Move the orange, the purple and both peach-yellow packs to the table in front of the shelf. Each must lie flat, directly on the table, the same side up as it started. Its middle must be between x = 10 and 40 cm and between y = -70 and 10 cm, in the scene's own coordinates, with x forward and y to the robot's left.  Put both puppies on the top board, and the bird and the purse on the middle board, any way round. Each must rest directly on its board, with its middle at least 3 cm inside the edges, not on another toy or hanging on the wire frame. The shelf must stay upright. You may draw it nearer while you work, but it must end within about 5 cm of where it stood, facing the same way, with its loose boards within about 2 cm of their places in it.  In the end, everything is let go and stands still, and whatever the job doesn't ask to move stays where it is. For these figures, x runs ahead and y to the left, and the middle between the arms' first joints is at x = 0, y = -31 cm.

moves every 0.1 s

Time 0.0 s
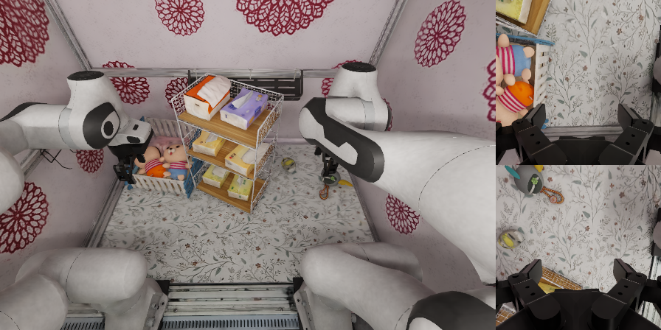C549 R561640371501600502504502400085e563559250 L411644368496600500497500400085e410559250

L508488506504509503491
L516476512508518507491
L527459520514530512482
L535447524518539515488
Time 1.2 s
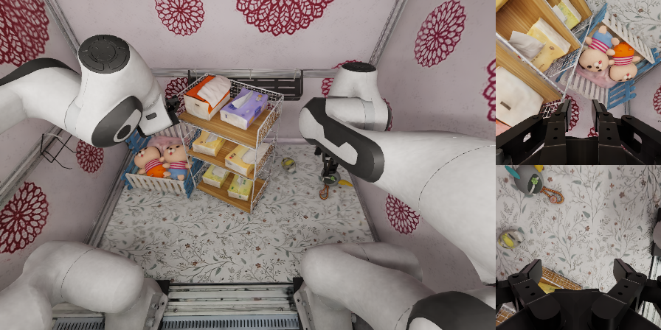C549 R561640371501600502504502400085e563559250 L440601388492578562408518465021e398565241

L540445533519544518478
L542447540518544518487
L542464557513534514489
L542481573508524511500
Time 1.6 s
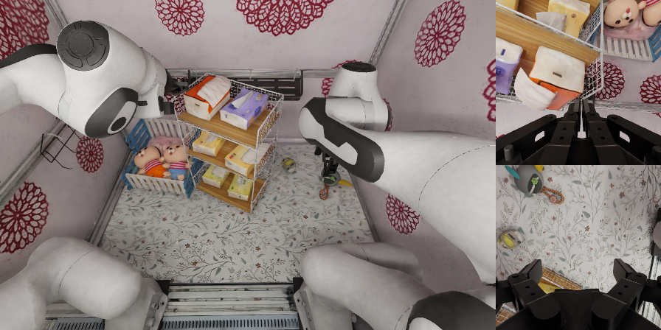C549 R561640371501600502504502400085e563559250 L451585398509564576400507507004e393562248

L539498583503513508500
L537508588500507506500
L530519574499504504500
L522526558499502503496
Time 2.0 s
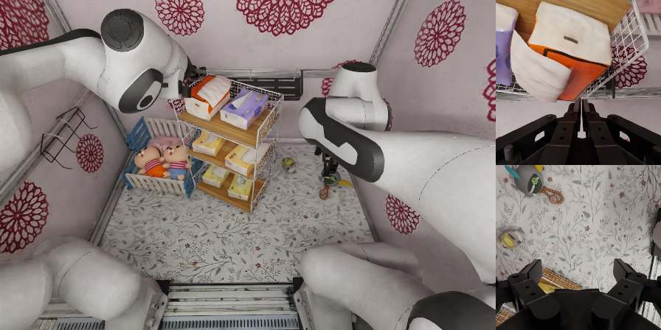C549 R561640371501600502504502400085e563559250 L460587417513563576401503515003e400553266

L512528538500501502514
L504527522
L500520512
L498516506501499500492
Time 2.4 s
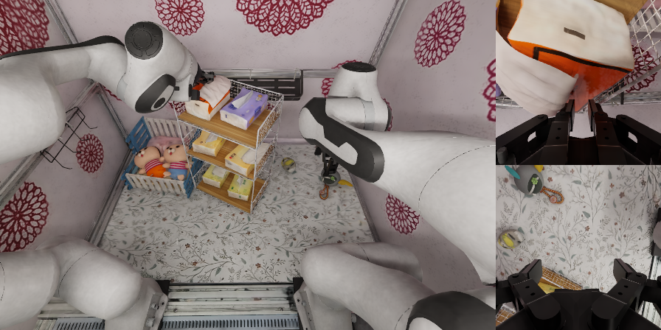C549 R561640371501600502504502400085e563559250 L463594424513564576401501516016e404551274

L498512489501499500486
L497510474501499500489
L491510464
L483510458
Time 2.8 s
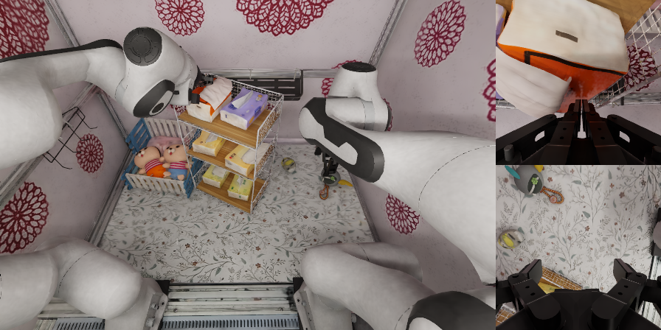C549 R561640371501600502504502400085e563559250 L463594422514563577401501517004e403552272

L477510455
L474510454
L472510454
L472511454
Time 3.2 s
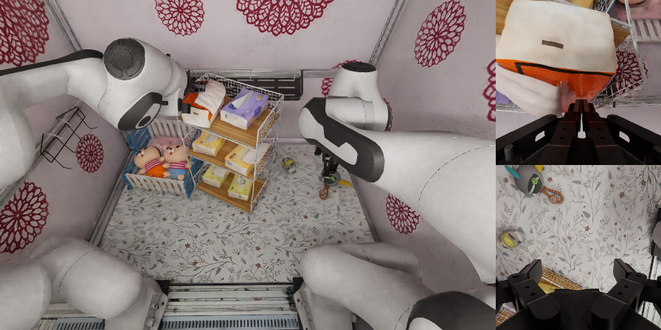C549 R561640371501600502504502400085e563559250 L458594410513562578401502516003e398555260

L478509464
L485507475
L493493486497501501497
L498480494497501501514
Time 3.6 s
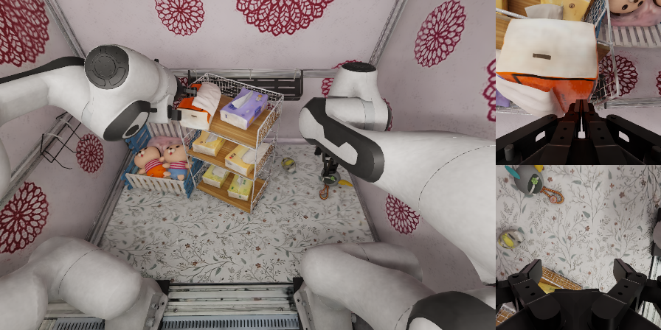C549 R561640371501600502504502400085e563559250 L453593404512561578401501514003e395559252

L495481486500492498500
L491486477502482496500
L483495461506469493491
L476501449508459492486
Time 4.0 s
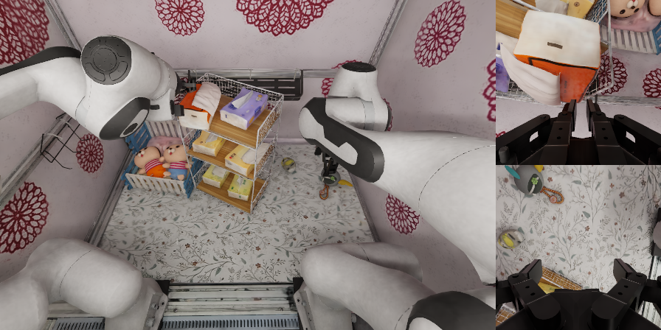C549 R561640371501600502504502400085e563559250 L452587398503560580400507498009e398563246

L471506444512454489490
L468508442515452486500
L477514457521459476518
L487520472527467467518
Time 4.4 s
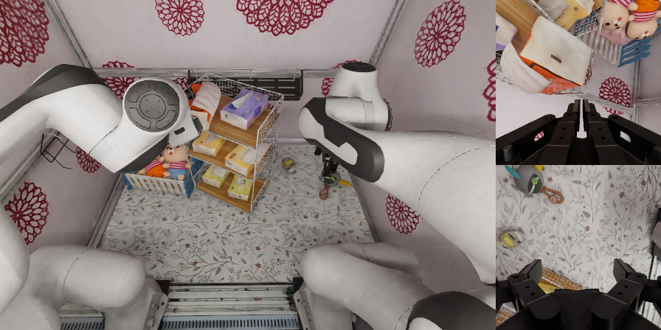C549 R561640371501600502504502400085e563559250 L449588384478549584412528460009e410574229

L496527485532474460534
L501531493534478457525
L502531495536479456535
L503529496537479456526
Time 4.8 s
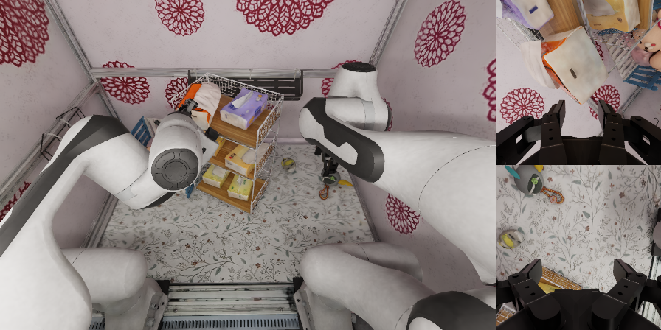C549 R561640371501600502504502400085e563559250 L454596382477532592444573461044e424589219

L502525496538479456535
L502522496539479457527
L499516497535481463528
L497511497531484469519
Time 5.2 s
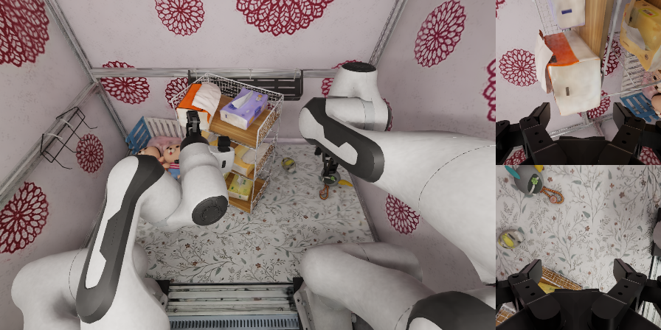C549 R561640371501600502504502400085e563559250 L458605382469513594487597482079e441608215

L494502498522489480510
L492497498514494488500e512530499
L490495499507496494500e504514500
L491498500503497496500
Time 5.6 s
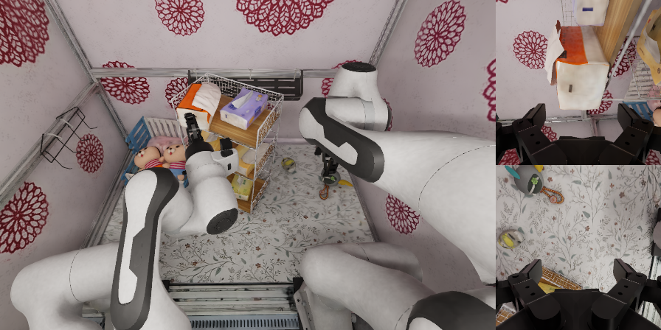C549 R561640371501600502504502400085e563559250 L459605381465504593500600495085e446619215

L491500500502498498500
L492500501
L492500500
L495499500
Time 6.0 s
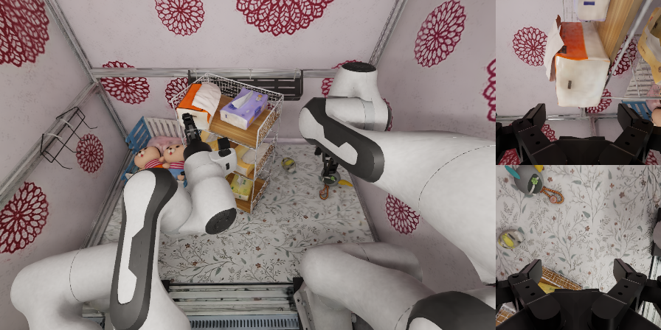C549 R561640371501600502504502400085e563559250 L457605381463504593502600496085e446620215

L497498500
hold
hold
hold
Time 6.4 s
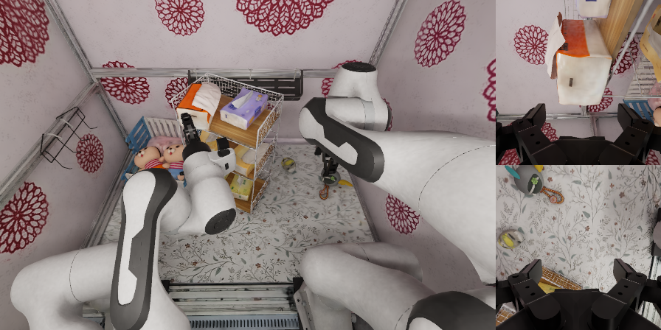C549 R561640371501600502504502400085e563559250 L456605381463503593502600497085e447620215

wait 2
L498500511
L496500522
L494500530
L494501536
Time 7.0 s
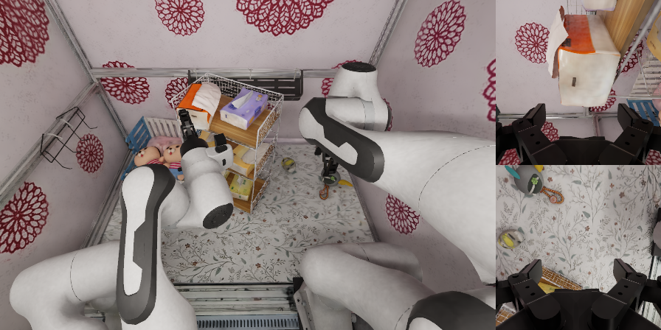C549 R561640371501600502504502400085e563559250 L454604385462501592501600499085e452620218

L498503533
L502505529497501499500
L507506519497502499500
L510507512497503499500
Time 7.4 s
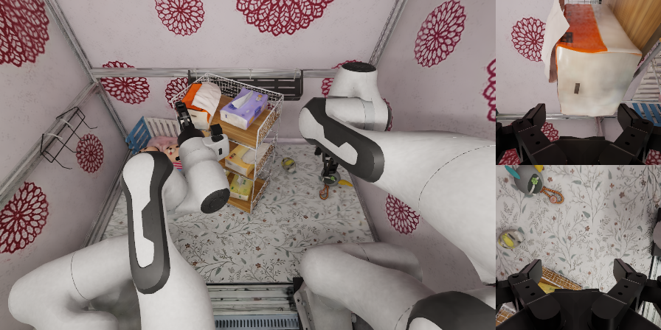C549 R561640371501600502504502400085e563559250 L451603392460501592500600499085e461617225

L512507506497503499460
L511507503498503499460
L511506502498503499460
L510506501498503499460e495488499
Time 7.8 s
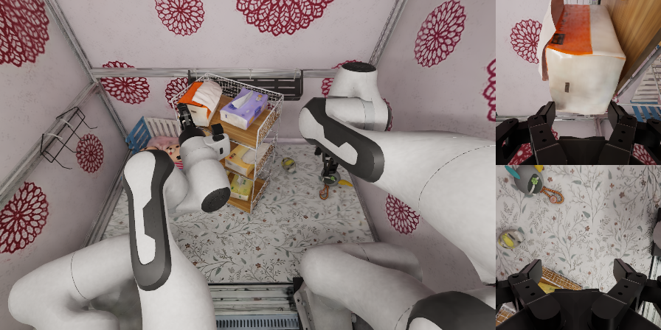C549 R561640371501600502504502400085e563559250 L451603393461502592500600498063e462616225

L509506500498502499460
L508505499498502498460
L506503493498502498460
L504502488498502498465
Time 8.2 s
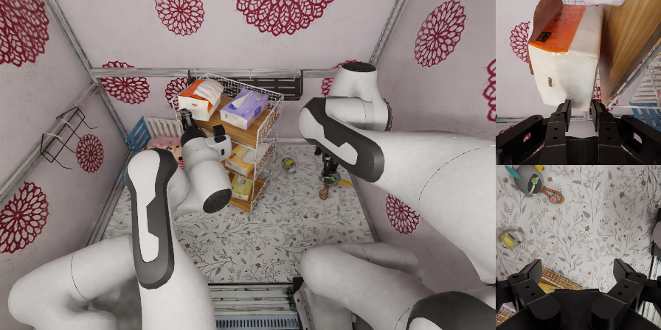C549 R561640371501600502504502400085e563559250 L453604393462502592500600498022e461615225

L502502483498502498474
L499503479498501498483
L497503482498500499540
L497503485499500500540
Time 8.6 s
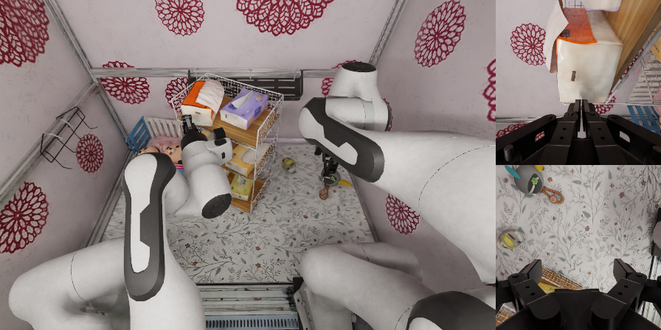C549 R561640371501600502504502400085e563559250 L454605389463503593502600497008e456615222

L497501489499500500540
L497500491500500501540e485497491
L497499490500500501540e485496491
L499500489500500500540
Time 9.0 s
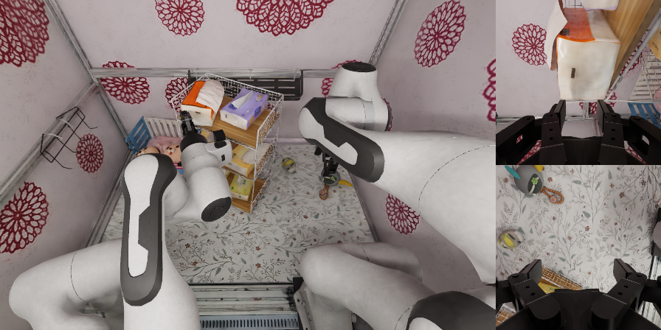C549 R561640371501600502504502400085e563559250 L454604388463502593500600498043e454615220

L499502490499500499540
L499503492499500499538
L498503494499500499529
L497503495499500499521
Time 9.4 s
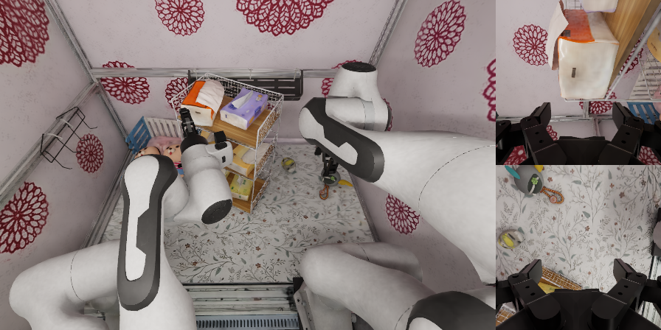C549 R561640371501600502504502400085e563559250 L454604387463502593501600498077e452615219

L497503496499500499512
L497503496
L498502496
L499502497
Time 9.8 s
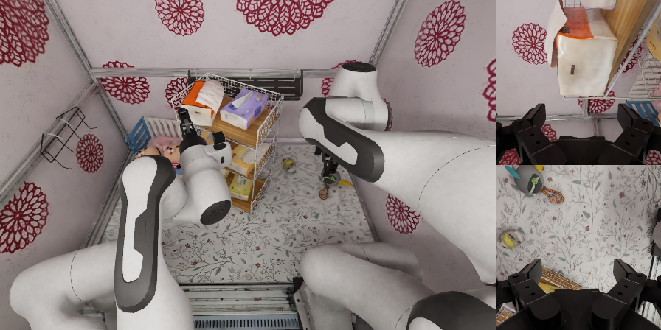C549 R561640371501600502504502400085e563559250 L454604386463503593501600497085e451615219

L500501498
hold
hold
hold
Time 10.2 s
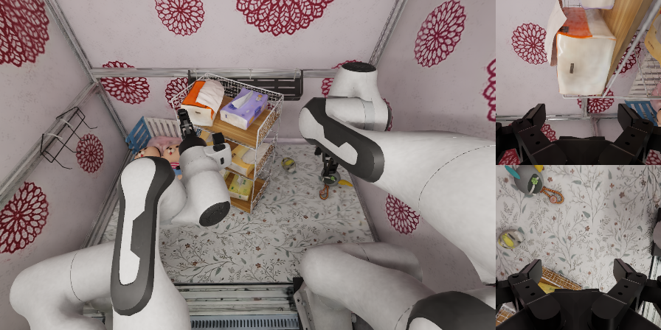C549 R561640371501600502504502400085e563559250 L454605385463503593502600497085e450614218

hold
L514488503494498512488
L528475505488498524488
L545460507479500538473
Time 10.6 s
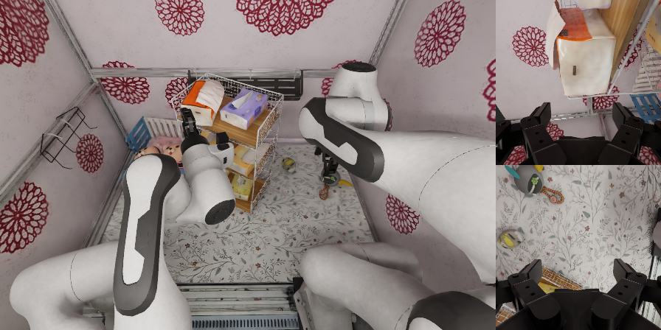C549 R561640371501600502504502400085e563559250 L456601385461502592488599492073e449612218

L556451510472502547482
L550453511467507550467
L542459512464512551476
L523473510463519546473
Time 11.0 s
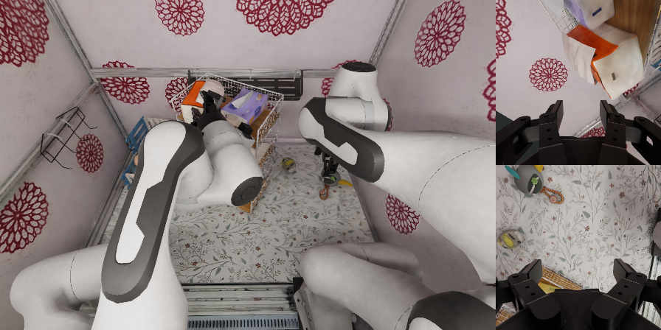C549 R561640371501600502504502400085e563559250 L468586385463506593441575471040e443595222

L510484508462524542482
L495497504462528535482
L487504500463531531491
L483509498463533528478
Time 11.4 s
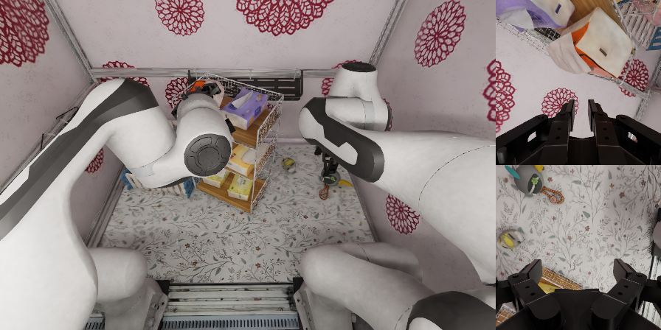C549 R561640371501600502504502400085e563559250 L464581386479528594413538469017e420577228

L481510495464535526486
L483510501467534524488
L486507508470532522500
L496503536478525516500
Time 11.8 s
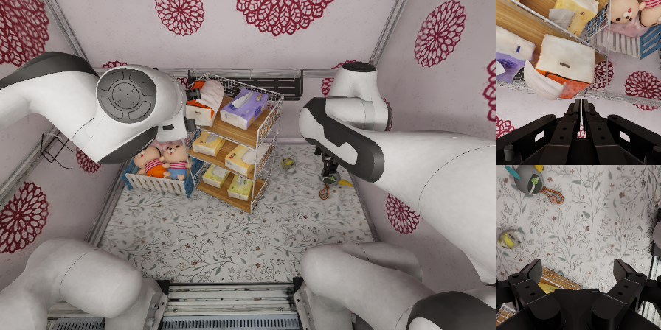C549 R561640371501600502504502400085e563559250 L455585387496555583401509490004e395567239

L505500562486517510500
L513500578492510506500
L519501587496506503496
L520508574498504501514
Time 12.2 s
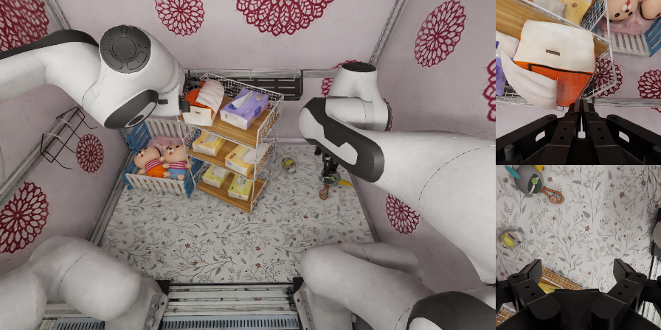C549 R561640371501600502504502400085e563559250 L455588404500564577400502499003e396558255

L516513560500503501500
L511514538502503501500
L507512522503502500492
L505506511504502499486
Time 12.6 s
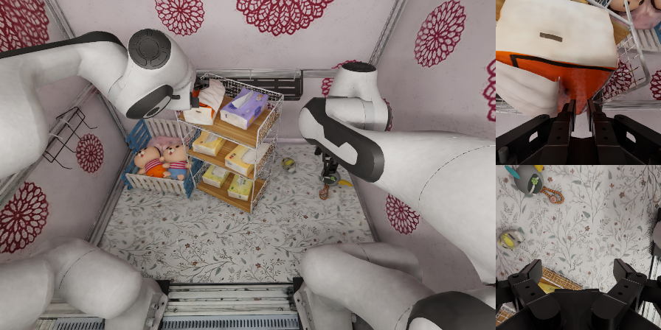C549 R561640371501600502504502400085e563559250 L457594415501564577400500501010e402553266

L503508505502500499489
L502510493
L502509483
L501507474
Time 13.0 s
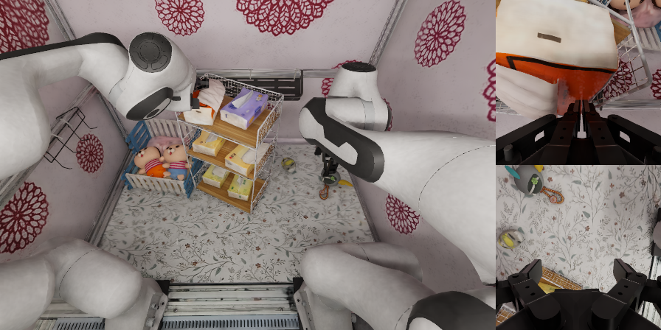C549 R561640371501600502504502400085e563559250 L457595415501564577400500501004e402553266

L500507465
L499507459
L498507456
L498505464
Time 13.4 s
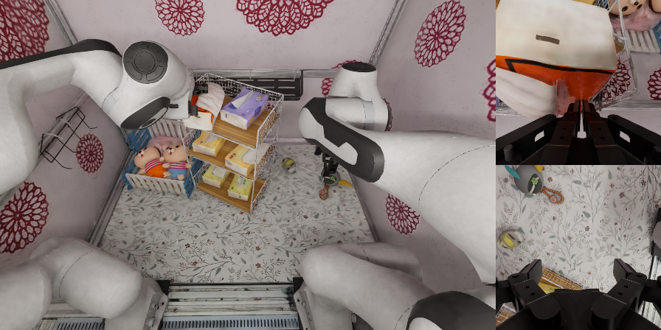C549 R561640371501600502504502400085e563559250 L457595408501562578400499502004e400555260

L499503473
L500490483
L502476491
L504477477502492496496
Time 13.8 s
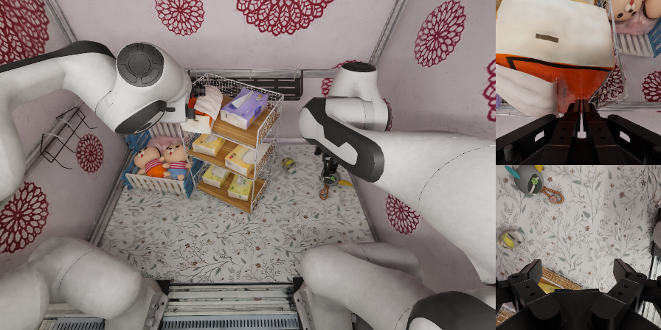C549 R561640371501600502504502400085e563559250 L456594404499563578400500499004e398558255

L506478463505484494514
L507483439510472492500
L506486421513462491500
L503491416517458488492
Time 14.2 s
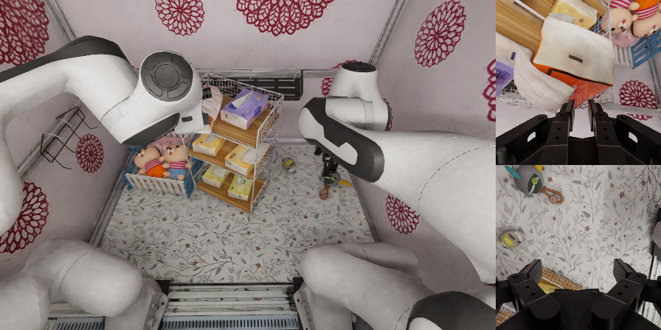C549 R561640371501600502504502400085e563559250 L459590392486560579403506478018e401561247

L500496417520457485486
L499504445527464475507
L499512471532471468516
L499519492537477463535e536552452
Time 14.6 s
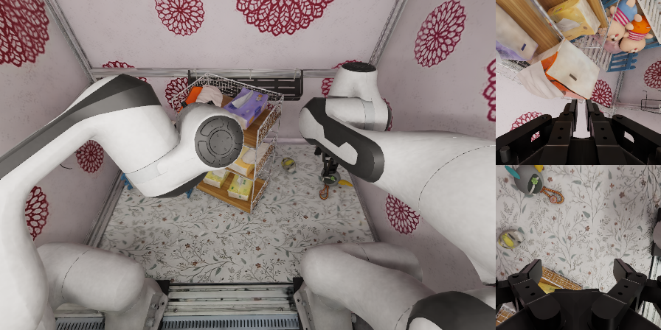C549 R561640371501600502504502400085e563559250 L462591373466545582424538447016e409575229

L500523502539480460528e545556456
L502524505541482459537
L503522504543482460528
L504520504544482460537
